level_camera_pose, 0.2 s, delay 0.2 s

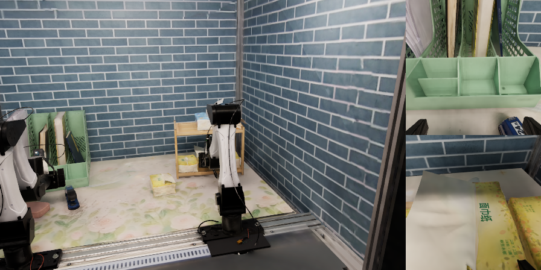R 22 513 1271, -10 34 94, 99 0 11, 63. L -604 475 1021, -29 22 93, 95 -1 30, 93. Camera 581, 0 30 96, 100 1 0
R506628568490534594599500511063 L349619505471522593595499530093

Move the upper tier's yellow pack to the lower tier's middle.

R506631567490537592599500511040
